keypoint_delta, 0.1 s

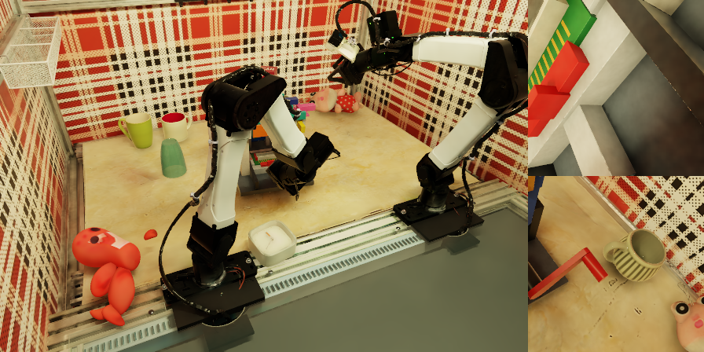R 208 364 1052, -64 48 60, 41 -45 79, 41. L 37 605 851, -33 62 72, 65 70 -30, 0. Camera 640, 0 58 82, 100 0 0

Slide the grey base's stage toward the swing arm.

R500527521494494500484472501 L499501499499500499499500499
